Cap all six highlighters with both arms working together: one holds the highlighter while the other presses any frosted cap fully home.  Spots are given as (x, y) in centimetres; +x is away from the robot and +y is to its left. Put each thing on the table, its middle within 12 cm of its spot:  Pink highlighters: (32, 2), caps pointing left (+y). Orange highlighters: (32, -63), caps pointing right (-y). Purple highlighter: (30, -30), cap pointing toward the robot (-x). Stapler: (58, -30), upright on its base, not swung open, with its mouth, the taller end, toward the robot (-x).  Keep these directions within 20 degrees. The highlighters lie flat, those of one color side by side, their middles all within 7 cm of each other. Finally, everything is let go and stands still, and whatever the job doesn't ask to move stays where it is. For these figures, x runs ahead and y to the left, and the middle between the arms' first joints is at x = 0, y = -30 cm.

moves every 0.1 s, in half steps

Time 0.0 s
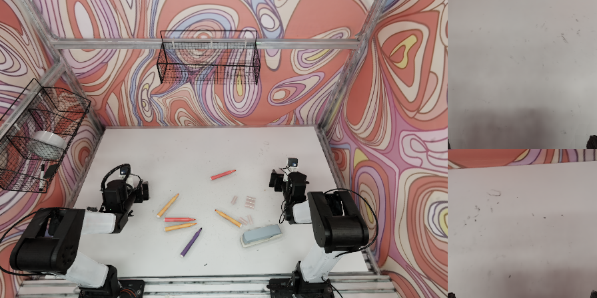C551 R565704387506538592600501493092 L410707375491550586600506507092

R496500495492502507500 L516494493496504502500
R492500491482504511500 L529488487493506505500
R483496478462510526490 L565470468484514512500
R473484475447516539490 L592456456477520516500
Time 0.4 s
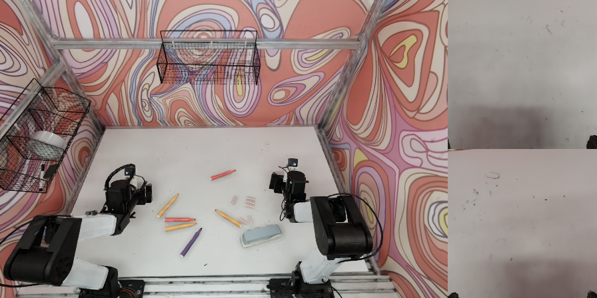C551 R564705385505549587599506491085 L418705371496554584600508500092

R464484463431524548485 L613446445469526521500
R461508443412530553490 L615450437462526526500
R459534419395536553486 L611470424455526529500
R458544401385540551491 L606484413453528533500
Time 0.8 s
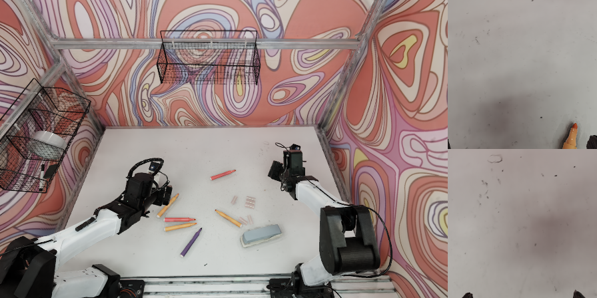C551 R559698385500575567593524473066 L442694364508564577596516477092

R457546394382546545486 L603496407453530533494
R455544386379548541490 L604500408456530532494
R457532383382550531487 L607508412458534529493
R459520384388548525492 L608510413461536528500
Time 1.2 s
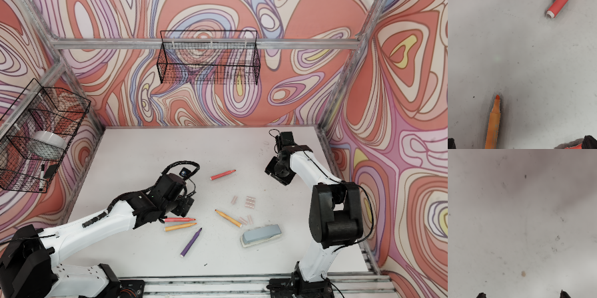C551 R552702377493597523580520443049 L464691352515578560585521452084

R468510396407540517493 L609506415464538523493
R474502406424532511500 L616502415464542518495
R484496424448520507500 L622500413466546515493
R489492443466512503500 L625500413468548511495
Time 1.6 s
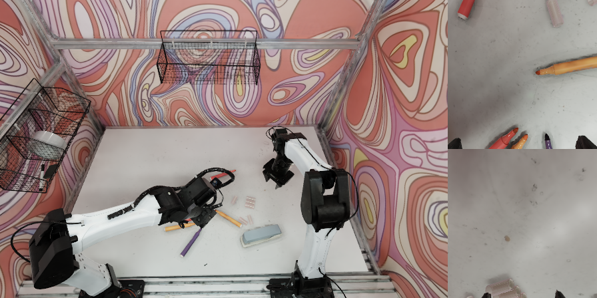C551 R549703370488599496570505429044 L486691340521587544569518430075

R492494458477506500500 L626500411469552510493
R493494468484504500500 L627500412471554506495
R493494475486502501500 L626500414472556505493
R494496478488502500500 L626502414474556501495
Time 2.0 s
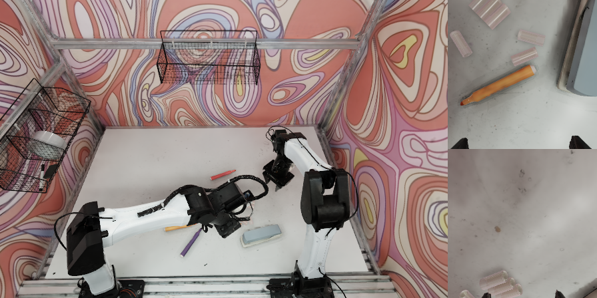C551 R549703367488599492568502427044 L509690329530592526548509413066

R495496481488502500500 L607510428478548501495
R497500485491500499500 L587520442482542499500
R499500490 L550526462487528502500
R500500496 L525526477491518504500
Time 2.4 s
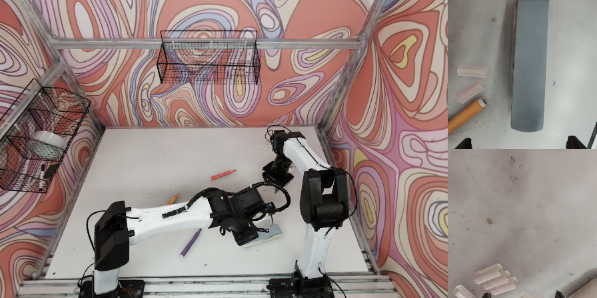C551 R548702365488598487568499427044 L522693322534593513532502405063

L511514485494510503500
L509504489497506501500
L509498492
L508496493
L508498493
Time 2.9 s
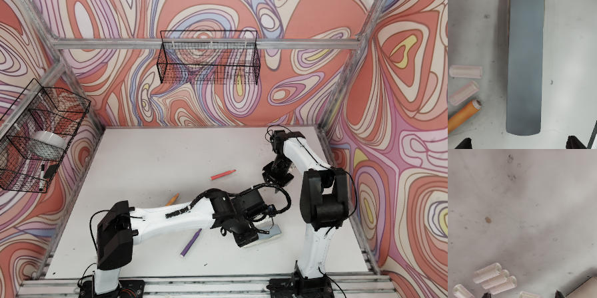C551 R548702365488598487568499427044 L523695321534593512531501405063

L508498493
L507498492
L501502494
L498504496
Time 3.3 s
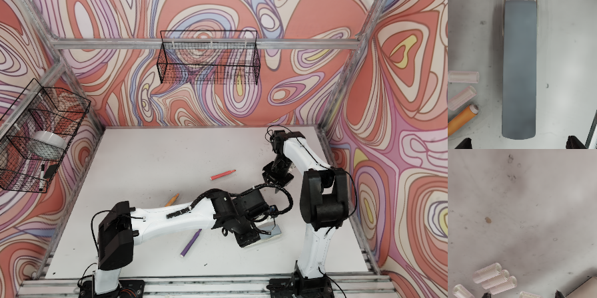C551 R548702365488598487568499427044 L524694320535593511529501404063

L497504498
L497502498
hold
hold
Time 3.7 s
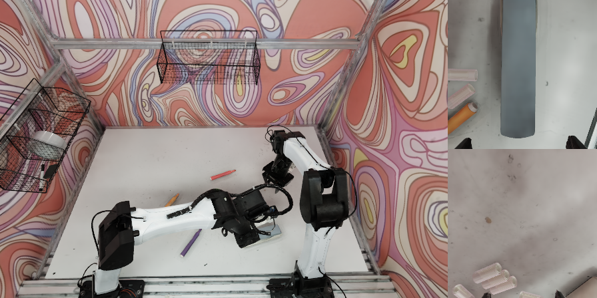C551 R548702365488598487568499427044 L523695320534594511529500404063

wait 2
L509504505500500496500
L518510508502502492500
L524538514502502492500
L528566516501502494500
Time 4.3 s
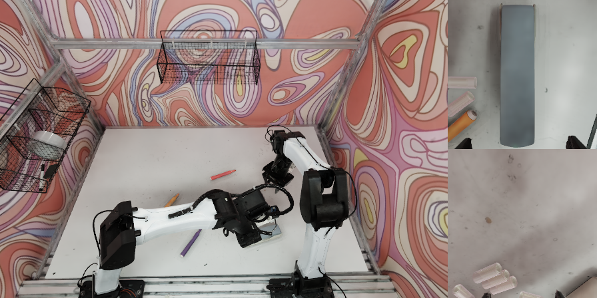C551 R548702365488598487568499427044 L526696321536593511528500404063

L528596516
L527614513499500502500
L525600512499500502500
L523580511
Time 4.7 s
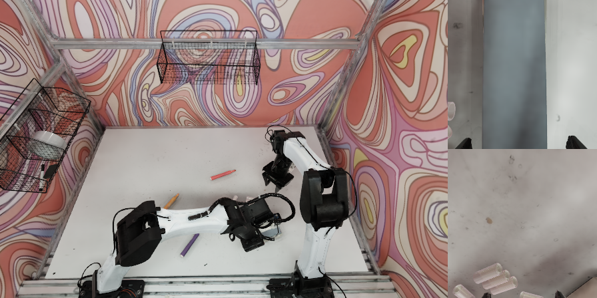C551 R548702365488598487568499427044 L529712322533594509527500404063

L517550510501500498500
L513530510
L507518508
L505510507
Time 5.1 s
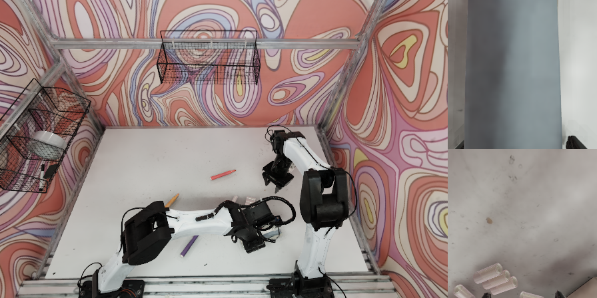C551 R548702365488598487568499427044 L531717322533594509527500404063

L502506508
L500506507
L499506506
L498506503
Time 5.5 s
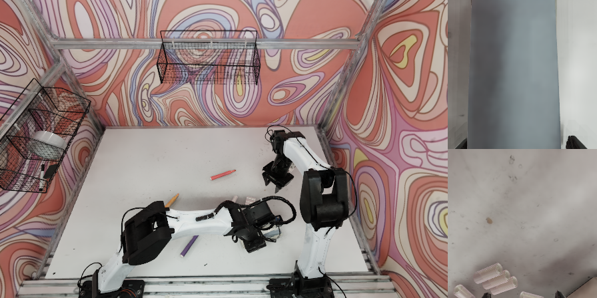C551 R548702365488598487568499427044 L532717323535593510527500404063

L496508500
L494508499
L493506500
L497502501
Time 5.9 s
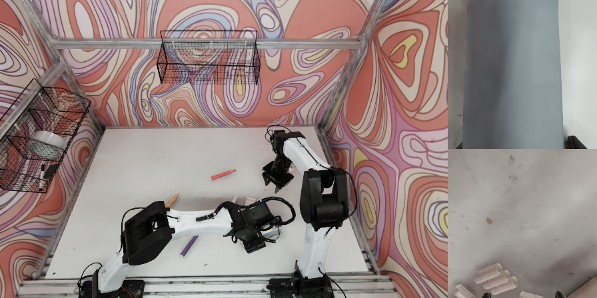C551 R548702365488598487568499427044 L531718322534593510527500404063

hold
hold
L499500502500498500460
L499500502500498500460
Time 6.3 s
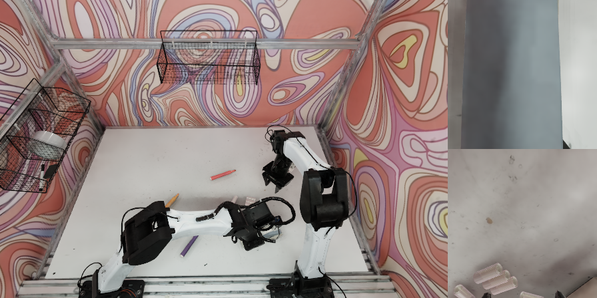C551 R548702365488598487568499427044 L531718322534593510527500404041

L499500502500498500460
L500500500500500500461
L500500500500500500461
L500500500500500500461
L500486500
L500472500
L498440503499498502490
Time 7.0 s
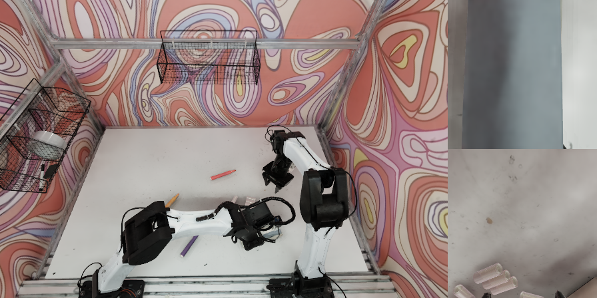C551 R548702365488598487568499427044 L531718322534594509527500404039

L497406505
L483392529498488499490
L473388554499478497490
L443406590498460499490
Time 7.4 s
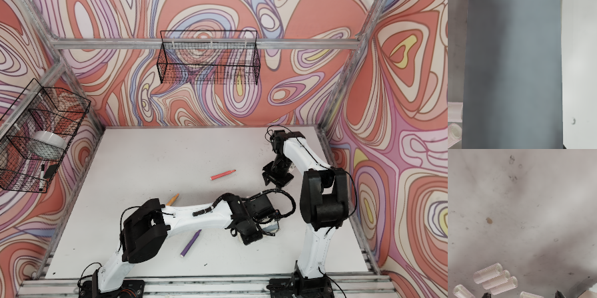C551 R548702365488598487568499427044 L527712326528596508532499405039

L426416616499448497490
L416426629502440497490
L413430634505438496490
L415434631506438497490
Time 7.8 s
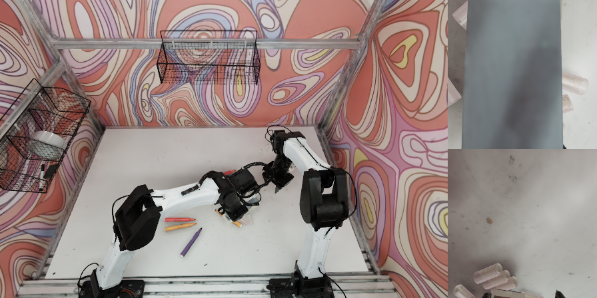C551 R548702365488598487568499427044 L512710346520597512559497420039

L416436629509438496490
L419434631512438495490
L417440635514438496490
L415450635514436499490
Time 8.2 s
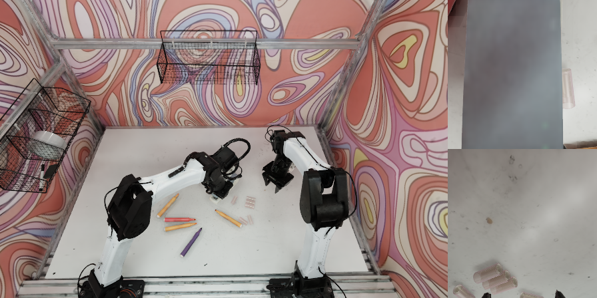C551 R548702365488598487568499427044 L498705366516597520582498442039

L412464636513436501490
L409478632512436503490
L405484628511436502490
L406482626512438503490
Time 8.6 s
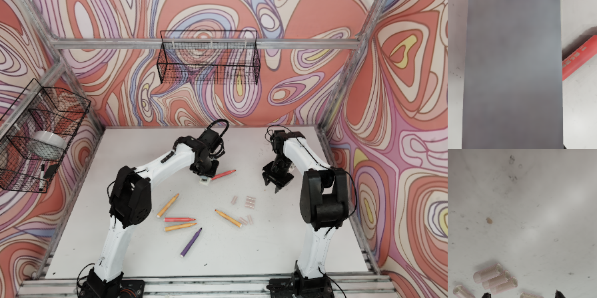C551 R548702365488598487568499427044 L483705387508596526596500472040

L407478624515440502490
L436492618516450500490
L464508611517462498490
L493528584514476499490
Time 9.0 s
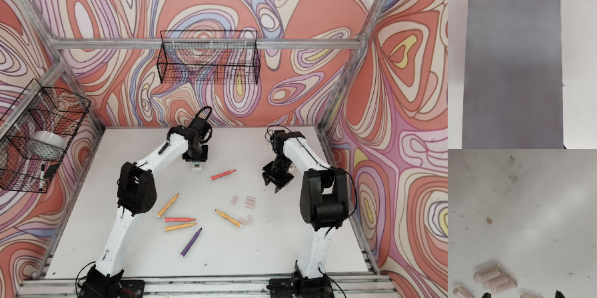C551 R548702365488598487568499427044 L473709407502594533600499496040

L508542558512488500490
L510534527508494502490
L508516518508496502490
L507496516509496501490
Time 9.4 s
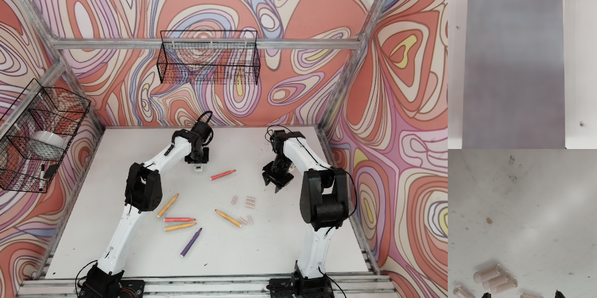C551 R548702365488598487568499427044 L473717410500595532600500499040

L503498511508498502490
L502498508506498501490
L503496506505498503490
L501496503
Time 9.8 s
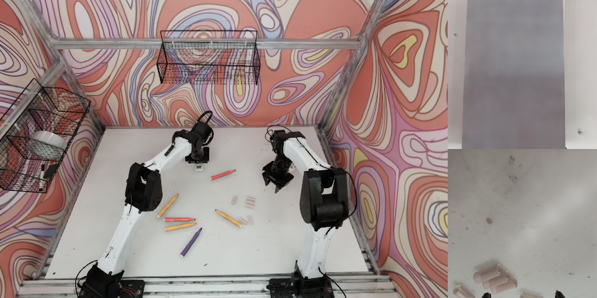C551 R548702365488598487568499427044 L474718411501594534600499500040

L502494501
L502494501
L500494500
L502494501
L502494501
L502494501
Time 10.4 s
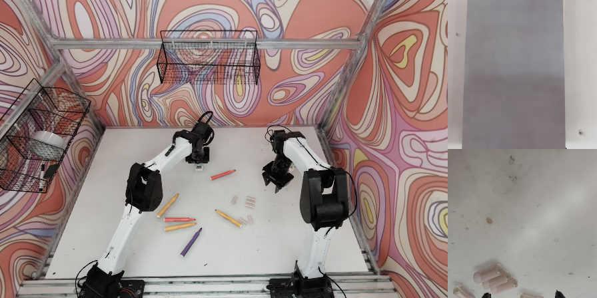C551 R548702365488598487568499427044 L474718411499594534600501500040

L502494501
L502496501
L501494503
L501494503
L501496503
L501496503
L501496503
L501496503
L501496503
L501496503
L501496503
L501496503
L501496503
L501496503
L501496503
L501496503
L501496503501500498538
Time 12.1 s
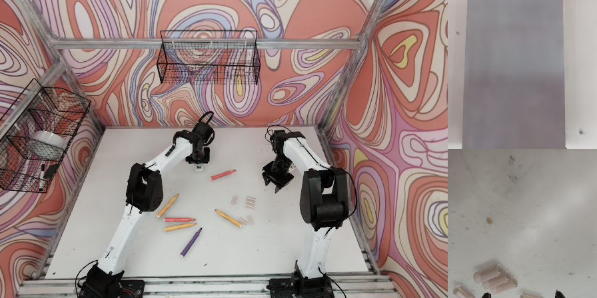C551 R548702365488598487568499427044 L474718411499594534600501501042

L501496503501500498538
L502496501501500498532
hold
L496500495
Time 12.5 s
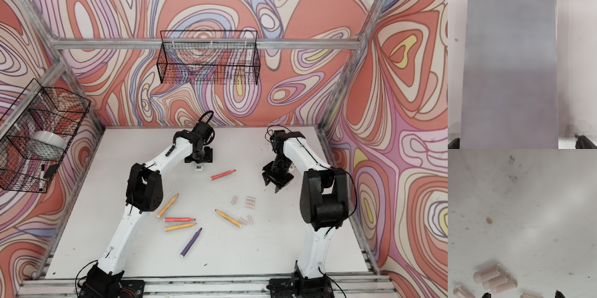C551 R548702365488598487568499427044 L474717412499593536600500501076

L497500494
L497500494
R484498500500496500500 L499486490
R466496499500490500500 L497470485
R422488499500478500500 L496432475
R390484499500470500500 L497394466
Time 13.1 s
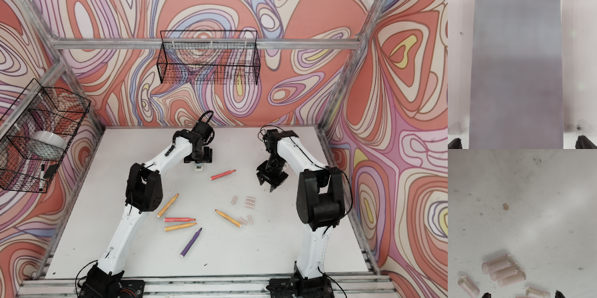C551 R540701366488599488574500433044 L473715410498594534600501501076

R368484497498464499500 L493372445498514499500
R366486492497466498500 L488368426497528498500
R397506491496476500500 L467408389490556501488
R427522490496484500500 L452450368484580500488
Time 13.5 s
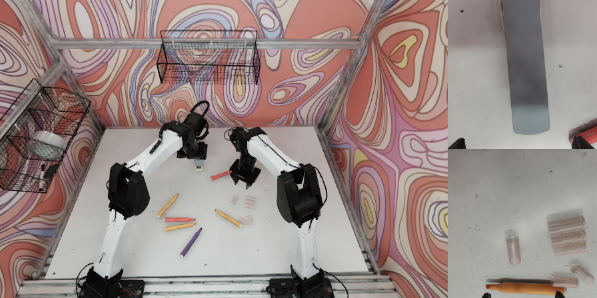C551 R517700366491599487587502451044 L470696397504595532599501486068

R471530486494494499500 L444490357485602498484
R494530490495502497500 L445500368491612492490
R502518497 L446500374500618484486
R506514497 L453494373506624478490
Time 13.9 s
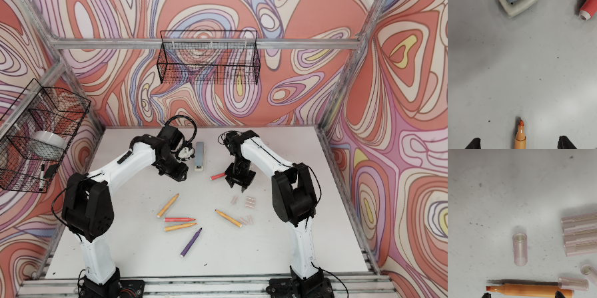C551 R515703365492599485588500453044 L456695373517597518581497441049

R506512497 L457490367512626472486
R507510495 L459490363515628470490
R507510495 L467496370521622468487
R507510495 L476502378525616466492
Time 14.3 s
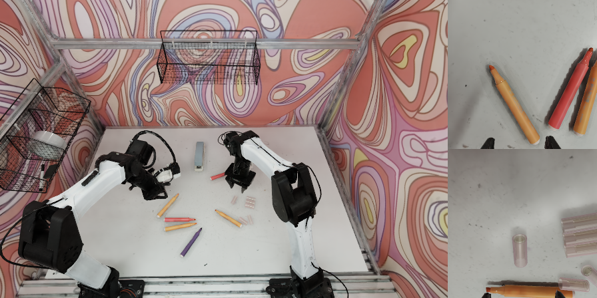C551 R515704364492599485588500452044 L446693354536593511537496407032

R506508497 L494520402517592471493
R503504499 L510536423511570477500
L523538449503546483500
L527534465497528485500
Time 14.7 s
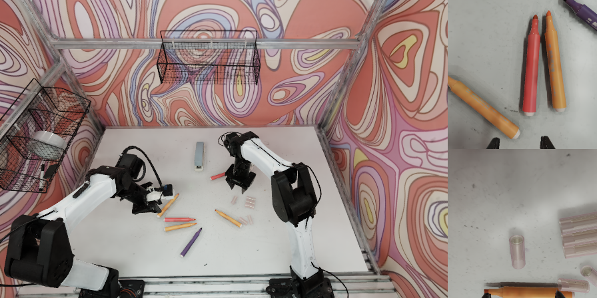C551 R515704364492598484587499451044 L444698343544590503507500400027

L524516482498516487500
L521510484495510488500
L519508483493508489500
L517508482492506491500
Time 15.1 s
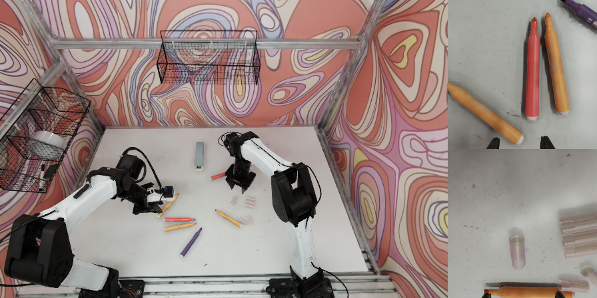C551 R515704364492598484587499451044 L445698344546589504504503400027

L516510481492506491500
L517510480489506491500
L513508482491504492500
L510506487491502495500
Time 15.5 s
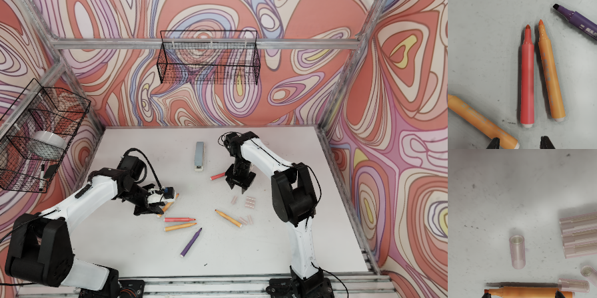C551 R515704364492598484587499451044 L447699342549587502502501400027

L503506490494502499500
L500506493
L499504495
L498502496
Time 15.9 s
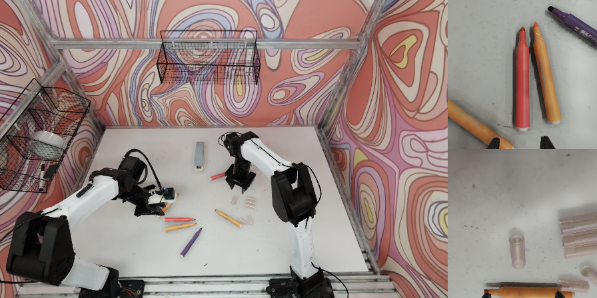C551 R515704364492598484587499451044 L447699342549587500501499400027

hold
hold
hold
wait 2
R492512507503498502500 L511510513505498499500
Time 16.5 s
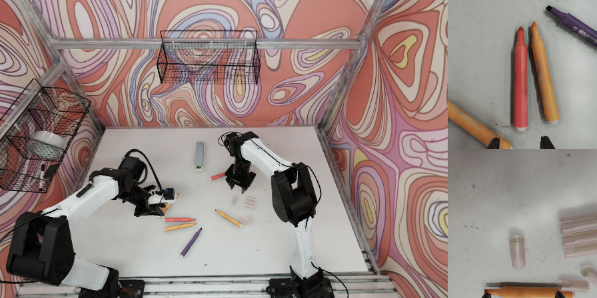C551 R515704364492598485587499451044 L447700341549587499501499400027

R483524513507496504500 L520520525513498498500
R480550507505494503500 L537546524508498498500
R479572497502492501500 L549564519505498499500
R482574487500492500500 L541562512500496500500
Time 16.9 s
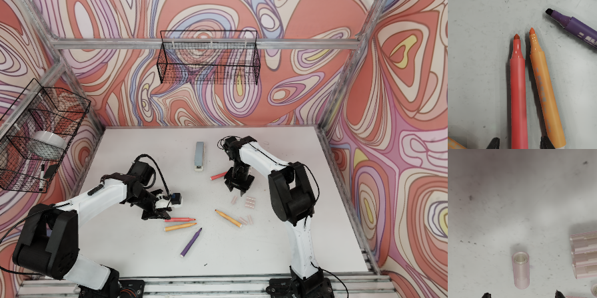C551 R514712364492598484588499452044 L453708340550587497498497400027

R485566487500494500500 L531550511502494501500
R488542493 L516522521504492500500
R491526499503498502500 L508508523507492500500
R492514502 L503500523506492501500
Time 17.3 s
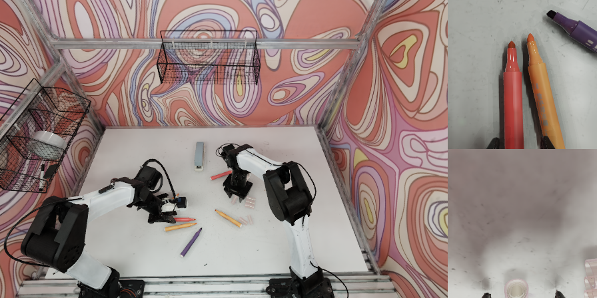C551 R513719362493598484589499454044 L456713340550587496498496400027

R493508500 L501498519506494501500
R492506498 L498500515506494501500
R493506496 L498500515506496501500
R496504495 L502502517506496501500
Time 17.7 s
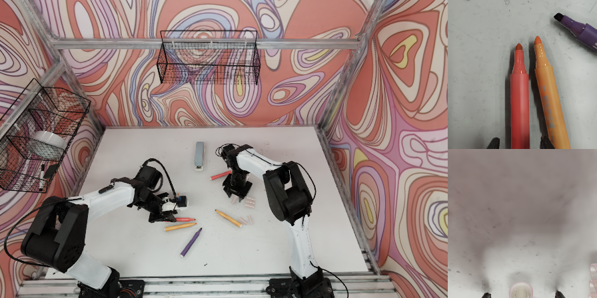C551 R513719362492599485589500454044 L456713341550586498500498400027

R496506495 L504506516508498502500
R496504495 L508514514506498501500
R497502498 L511522509
L511528502
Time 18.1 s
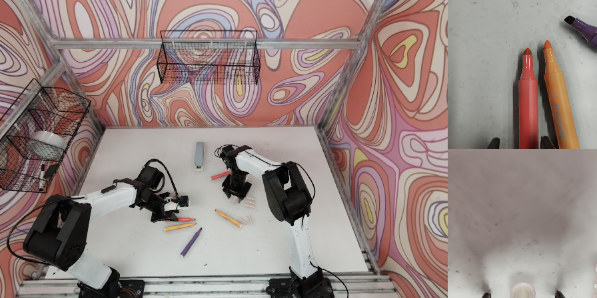C551 R512719362493598484589499454044 L458715342550586500500499400027

L509526501499498502500
L508520502
L507516504
L503510502
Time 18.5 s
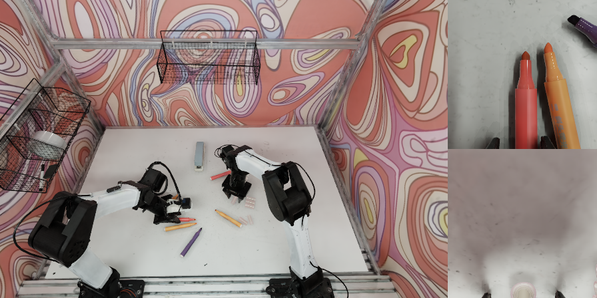C551 R512719362493598484589499454044 L459718342550586499501498400027

L501506503
L498504503
L498502503
L498504503
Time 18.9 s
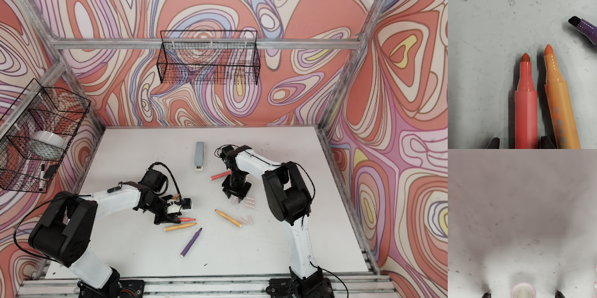C551 R512719362493598484589499454044 L459718342550586499501499400027

L496504502
L497504501
hold
hold
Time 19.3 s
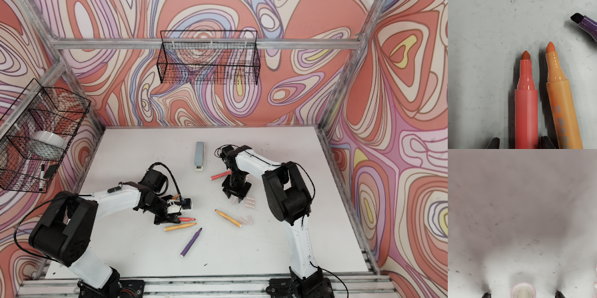C551 R512719362493598484589499454044 L459718342550587500501499400027

hold
hold
R500500500500500500460 L500500500499500502473
R500500500500500500460 L500500500499500502473
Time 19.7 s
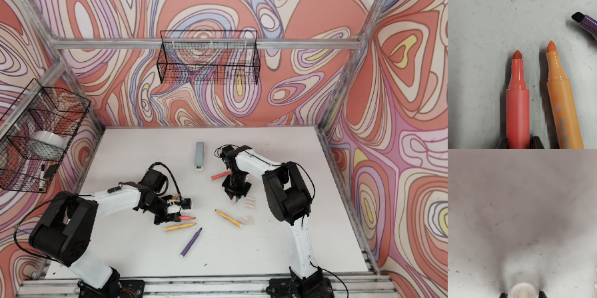C551 R512719362493598484589499454018 L459718342550587500501499400015

R500500500500500500479 L500500500499500502486
R500500500500500500488 L500498500499500502486
R500500500500500500488 L500498500499500502486
R500500500500500500488
R500486500 L500482500
R500472500 L500466500
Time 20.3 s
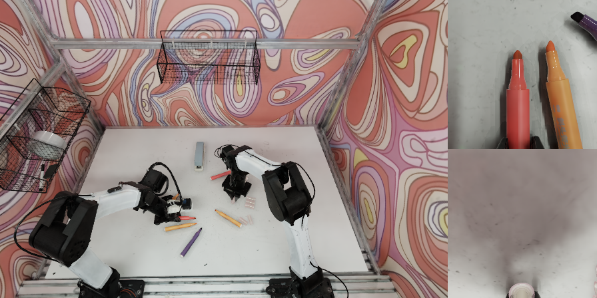C551 R512719362493598484589499454014 L459718342549587499501498400014

R496442502504504505490 L502432504497492498490
R493410508509506508490 L507400508494484494490
R479398516528518523490 L513386517484456488490
R469386526545528538490 L518392517471434483490
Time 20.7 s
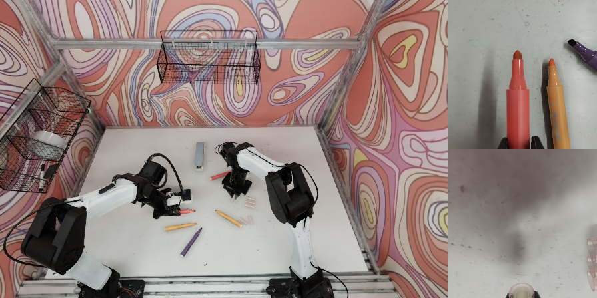C551 R512713362489599488587504451014 L460707344549587502513494401014

R455398534562540557490 L522414513455418478490
R441414549571548569490 L529424514448410474490
R428428565574550580490 L540436523457426475490
R415424578576548588490 L550444529469446477490
